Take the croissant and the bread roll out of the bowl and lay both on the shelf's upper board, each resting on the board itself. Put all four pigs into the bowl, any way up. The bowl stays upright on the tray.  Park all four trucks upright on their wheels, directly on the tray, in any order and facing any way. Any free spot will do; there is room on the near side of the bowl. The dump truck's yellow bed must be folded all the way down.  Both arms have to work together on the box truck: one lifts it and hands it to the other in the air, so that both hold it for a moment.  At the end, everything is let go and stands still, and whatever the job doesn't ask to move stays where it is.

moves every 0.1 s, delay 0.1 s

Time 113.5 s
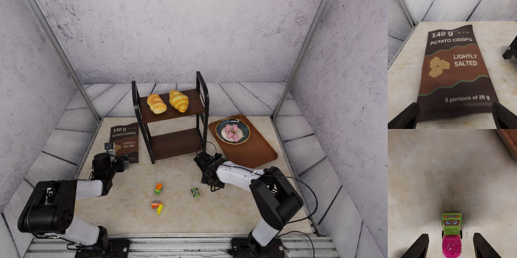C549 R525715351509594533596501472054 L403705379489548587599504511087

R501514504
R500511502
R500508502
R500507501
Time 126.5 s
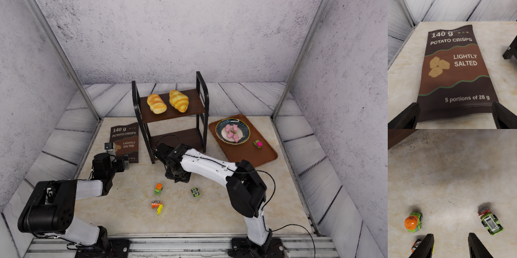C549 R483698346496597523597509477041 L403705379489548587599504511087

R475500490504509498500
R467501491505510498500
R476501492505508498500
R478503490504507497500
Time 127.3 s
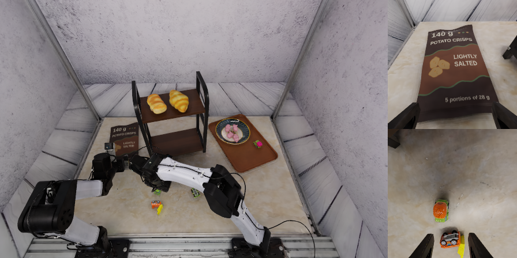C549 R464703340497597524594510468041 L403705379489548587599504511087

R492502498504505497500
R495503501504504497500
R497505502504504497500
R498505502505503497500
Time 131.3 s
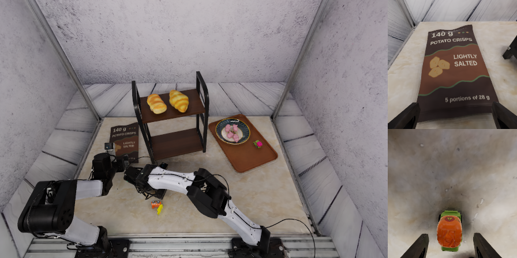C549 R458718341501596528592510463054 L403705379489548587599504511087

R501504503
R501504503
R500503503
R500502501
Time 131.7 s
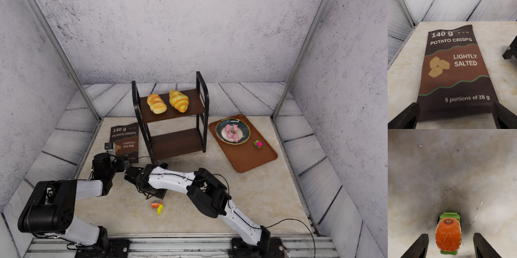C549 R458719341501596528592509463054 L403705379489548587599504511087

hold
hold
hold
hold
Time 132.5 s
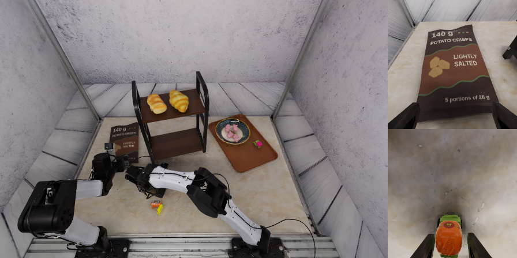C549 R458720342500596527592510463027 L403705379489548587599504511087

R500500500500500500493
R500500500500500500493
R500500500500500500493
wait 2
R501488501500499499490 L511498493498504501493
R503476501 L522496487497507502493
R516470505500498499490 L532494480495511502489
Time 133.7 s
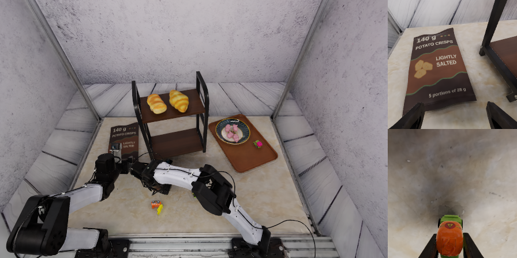C549 R466715344505597525594504465027 L415699374499549587600506498075

R537470514501493503490 L533508472488512506500
R526476512502494503490 L522506478490509505500
R525477512502494504490 L520504480490508506500
R526478512502493504490 L522501481490509507500
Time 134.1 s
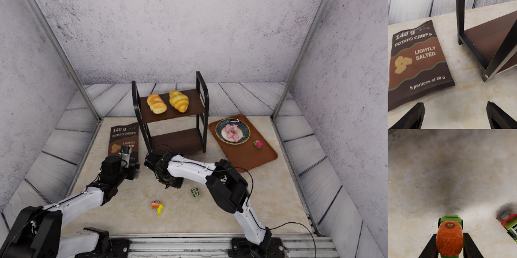C549 R480710348505597523595502469027 L425701366508558581598509483075

R534478513501493504490 L530496480491511507500
R527477513502494504490 L521495485493508506500
R526477514503493504490 L519496486492507507500
R526479513503492504490 L520497485491507508500
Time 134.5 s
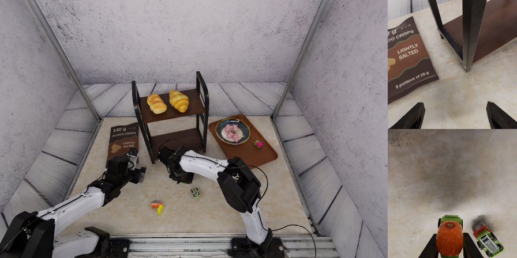C549 R490708351505598522596501473027 L434700362514563576595512472075

R534481513502491504490 L527495484491510508500
R527481513502494504490 L519496487493507507500
R526480514503493505490 L517498487491506508500
R526481513503491505490 L519500486490507509500
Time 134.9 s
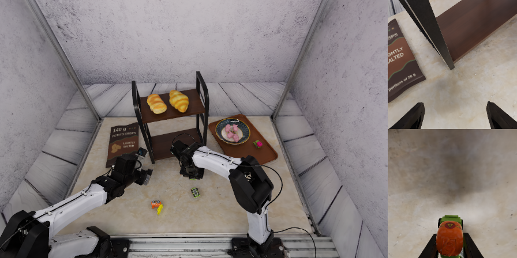C549 R501706355504598520597501477027 L443697358519569570591514462075

R534482512502490504490 L526498485489509509500
R527482512503492504490 L518500487491506508500
R526482513503491505490 L516501487490506509500
R527483512503490505490 L517502487489506509500
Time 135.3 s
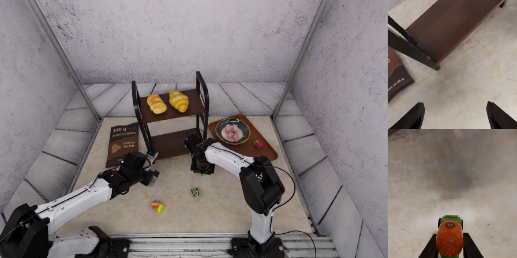C549 R512704358502598519598502482027 L452695355521575563586516451075

R534483513503490505490 L524499486489508510500
R527483512504492504490 L517500488491506508500
R525483512504490504490 L516501487490506509500
R526485513504489504490 L517502487489506509500
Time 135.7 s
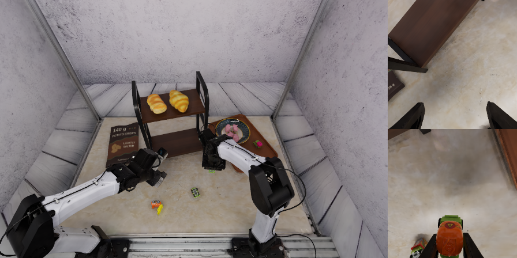C549 R524703362499598518599503488027 L460694353522581555580517442075

R533486515503488504490 L525500486488508510500
R527486513504491504490 L518501487490506508500
R525487512504489504490 L516503486490506509500
R525488513504488504490 L517504484488506509500
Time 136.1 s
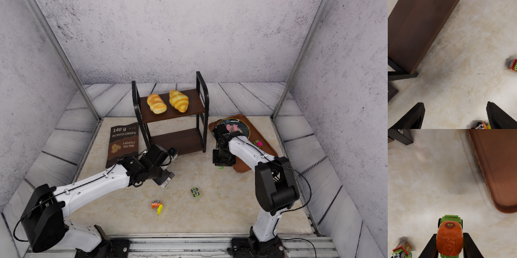C549 R535703366497599516600504494027 L468692351521586547574518435075

R531489516504488504490 L525503484487508510500
R526489515505491503490 L519503485489506508500
R525490516505490503490 L517506484488507508500
R525491519505488504490 L517508482487507510500
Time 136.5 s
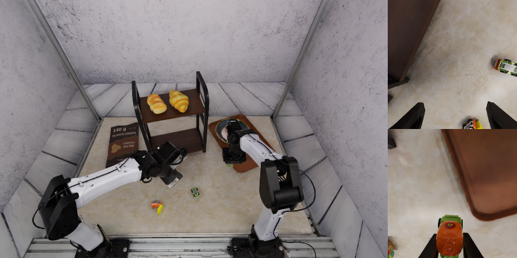C549 R546703369494599516600506501027 L477692349519590538567517428075

R531493523505488504490 L524508482486509510500
R526492520504491503490 L518508483488507509500
R524493518504489503490 L516510481488508509500
R524492518504488503490 L517511481487508510500
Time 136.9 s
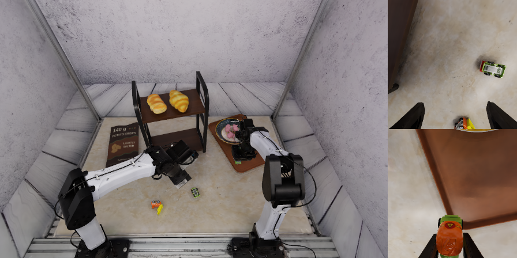C549 R557703374491598516599508507027 L486693346516594529561514422075

R530493521505488503490 L524513481486510511500
R526493517504491503490 L517512482488508510500
R525494517504490502490 L513517480488508510500
R525494518504489503490 L512518480487509510500
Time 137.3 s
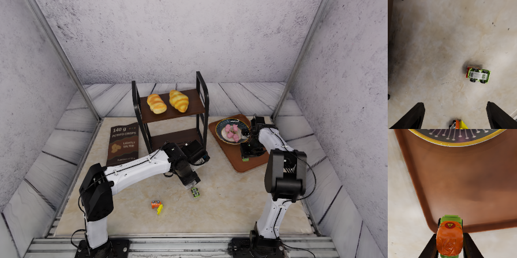C549 R567704378489598516599509515027 L495695344513597520554510416075

R531495521505489503490 L518521481486510511500
R526495516504491502490 L513519483488508510500
R526495515504491502490 L504522483489507509500
R525495516504490502490 L496522484489506509500
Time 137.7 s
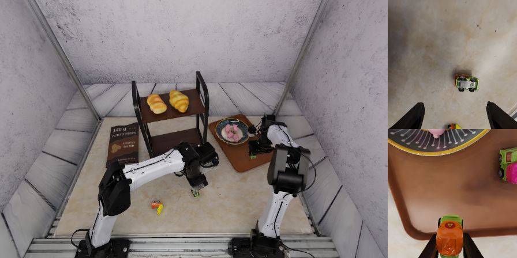C549 R579706383487598517597509522027 L503701341508599510546506411075

R531496520505489502490 L498524487490506508500
R526496515504492502490 L499521489492505507500
R526499514504491502490 L496515489493504506500
R523500514503491502490 L495507490495503505500
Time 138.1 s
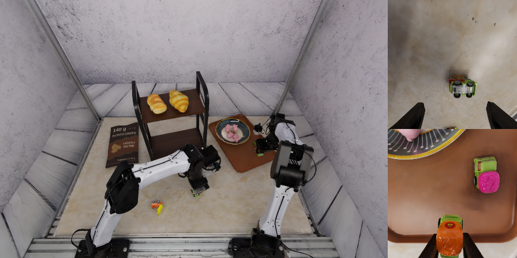C549 R589708388486597517595509529027 L504706340504600505543503410075

R524502516504491502490 L495503491496502504500
R523501513503493502490 L495503491496502504500
R514503508503494502490 L494504491496502504500
R506504507503494503490 L495504492496502504500
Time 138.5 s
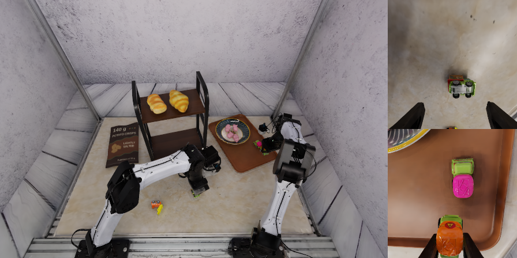C549 R597711392485597517594508534027 L504706340504600504542502409075

R501505506503495503490 L496504494497501503500
R500503507504496503490 L497503497
R500501508504498502490 L498501498
R500500508505499502490
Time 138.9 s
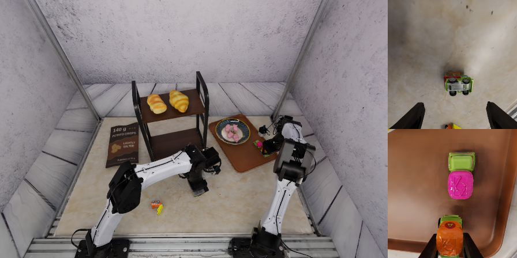C549 R599715391483597515592510538027 L503707338501600501541500409075

R499502508504500502490
R498505506504500502490
R497508504503500503490
R497507503502500503490
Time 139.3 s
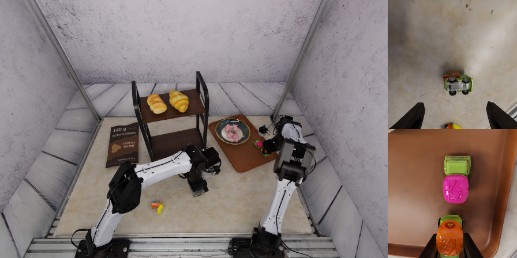C549 R599716392484597517592508539027 L502707338501600501541500409075

R497502504502500503490
R497499504503500503490
R497497503503500502490
R497497503503500502490
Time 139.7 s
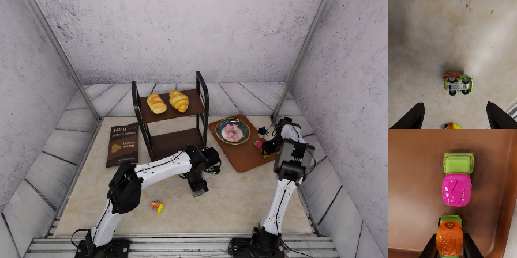C549 R599718392484597517592508539027 L502707338501600501541500409075

R497496503502500503490
R498496502502500502490
R498496502
R500496502
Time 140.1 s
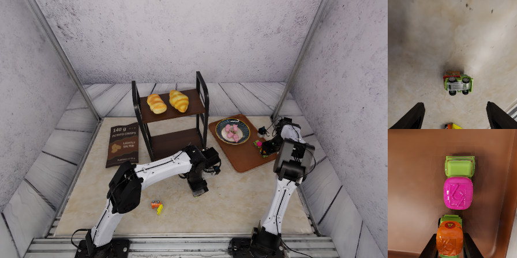C549 R598718393482597518592510539027 L502707338501600501541500409075

R500496501
R501497501
R501497501
R501497501
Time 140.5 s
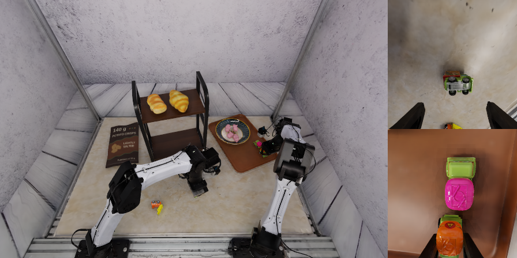C549 R598718393482597518591510539027 L502707338501600501541500409075

R501497501
R501497501
R501497501
R501497501
R501497501
R501497501
R501496501501500500517 L502507499500499500500
R501496501501500500517 L503515498500498500500
R502485500501500500513 L504519498
R502476499 L504520499500497500500
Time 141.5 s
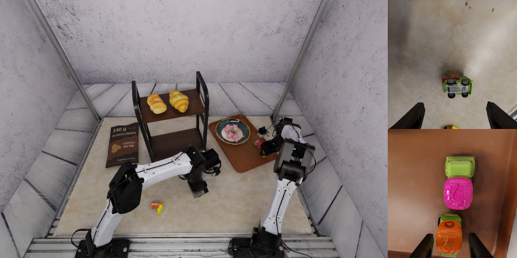C549 R598718393482597518592510539042 L502709337501600501541500409075

R501475500 L504515501
R500474498 L503515501
R498478495 L502514501
R498482494 L501515500
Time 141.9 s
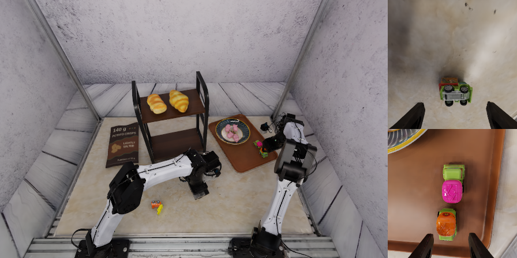C549 R600711394483596521592508539042 L503712337502600502542501409075

R498484493 L500515500
R498486494 L499515500
R498488495 L499514500
R498491496 L500515500
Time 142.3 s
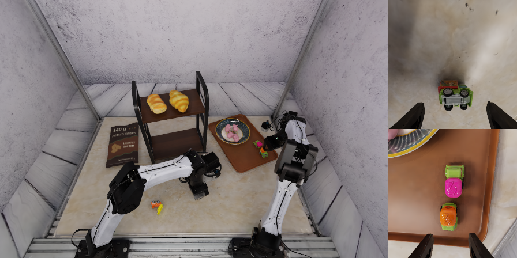C549 R600707393482596520592509538042 L504714337503600502542501409075

R498494497 L500517500
R498496497 L499519500
R498496498 L499520500
R498496498 L499517500
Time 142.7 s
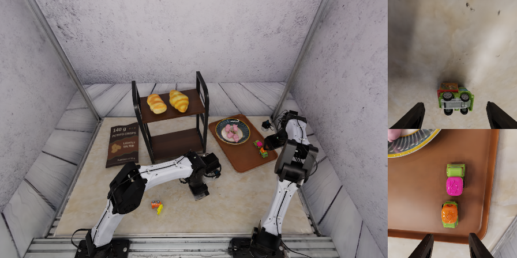C549 R600706393482596520592509538042 L504715337503600502542501409075

R498496498 L499514500
R499497499 L499512500
R499497500 L499511500
L499510500
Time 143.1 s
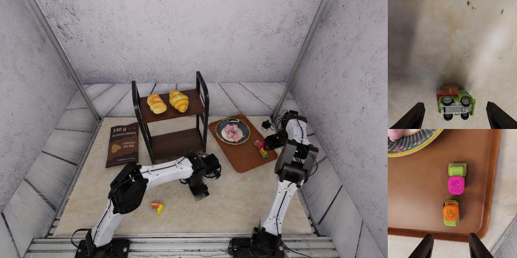C549 R599706392482596519592510539042 L504716337503600502542501409075

L498510499
L499509500
L499505500
hold
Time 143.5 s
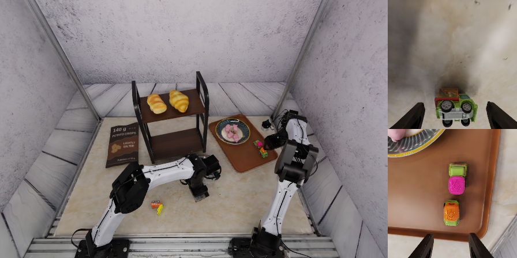C549 R599705392482596519592510539042 L503719337501600501543500410075

hold
hold
L500500500500500500464
L500500500500500500464
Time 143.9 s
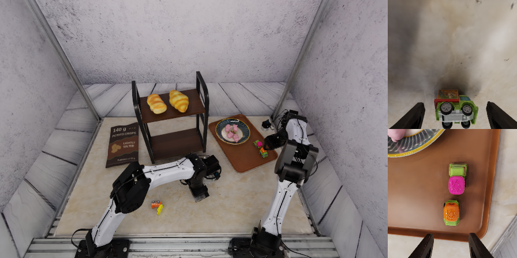C549 R599705392482596519592510539042 L503719337501600501543500410067

L500501500500500500481
L500501500500500500494
L500501500500500500494
L500501500500500500494
L500501500500500500504
hold
R493496494499504503512 L500490500501500499490
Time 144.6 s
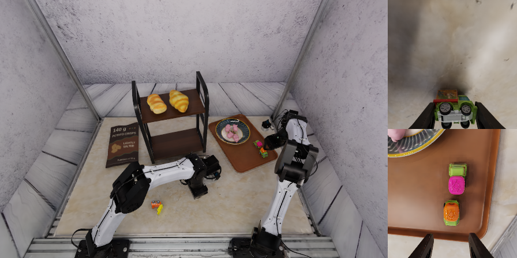C549 R599705392482596519592510539042 L504719337501600501543500410046

R485491488499508507512 L500479500501500498490
R476486481498514512507 L502471501502498492490
R470484476497518516500 L503463502503497486490
R468485477496520518500 L507455503503495479490
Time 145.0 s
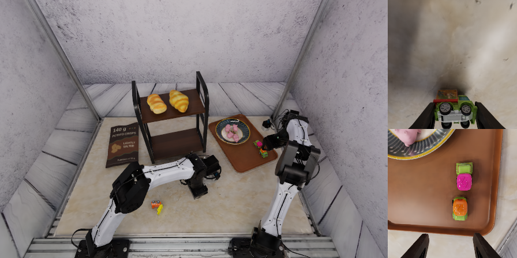C549 R595700388476595521594516531053 L503718336503600500544499410046

R467488478495521520500 L514450506504495473490
R467490478494522520500 L520452512504494470490
R467491478493522521500 L522456514503494469490
R468489479493522521500 L524459514502495468490
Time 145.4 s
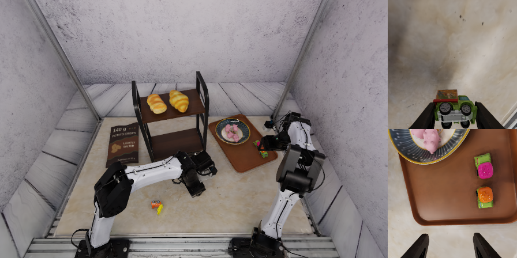C549 R587695382466591524594531514053 L504709336521598502547492412046

R469488480493522521500 L526459513501496468490
R469489480493521521500 L528457513501496467490
R470490481492521521500 L530455514501496466490
R471490482492521521500 L529454514501497466490
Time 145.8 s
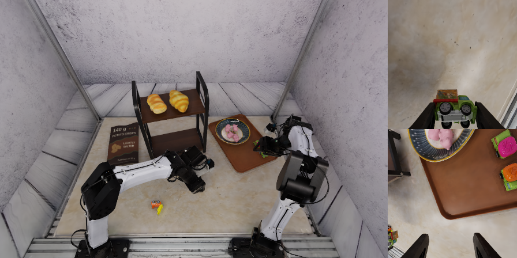C549 R579689375455585527587548494053 L509704338544590502549478415046

R471489483492521521500 L529453514501497465490
R471489482492520522500 L530451515501498465490
R471488483492520522500 L530450515501499464490
R472488483491520522500 L531448516501499464490
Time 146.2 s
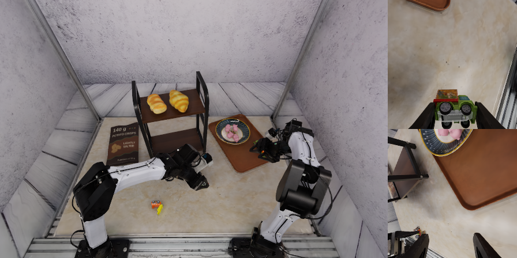C549 R571684368446578532574562474053 L514700341565576501546462419046

R472488483491519523500 L530447515501499464490
R472488483491519523500 L530445515502500464490
R471488482491518523500 L529445516503500464490
R471486482491518524500 L527448516503501465490
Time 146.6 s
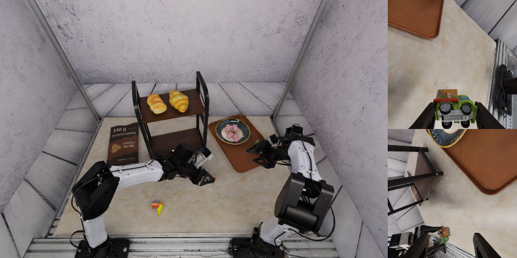C549 R564678362438569539554573457053 L521693344583556501536448423046

R470485482491517524500 L525455516503501468490
R470484482491516525500 L523461514503501471490
R470485482490515524500 L520464512503501473490
R478491489492511519500 L514466510505501479490
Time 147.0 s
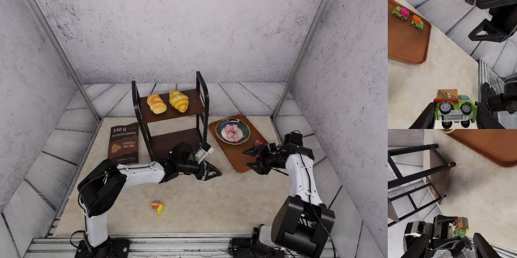C549 R556672354432558546530579446053 L528687347594534501523438425046

R481493491493509517500 L512465509505501480490
R484495493493508515500 L510466509506501481490
R485498492493507513500 L509470508506501483490
R490499497495505510500 L510471509506501483490
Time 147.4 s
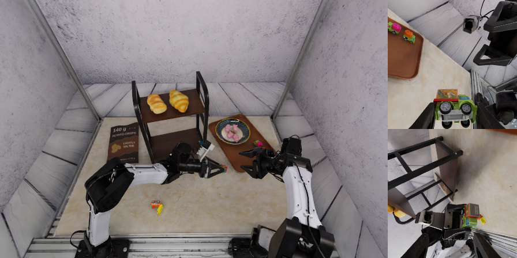C549 R549667349429549550511579440053 L532683349598519501513435425046

R496503501496503506500 L510468510506500483490
R498508504497501504500 L510467510507500483490
R499510504497500503500 L510465509508500484490
R499510504498500502500 L509464508508500485490
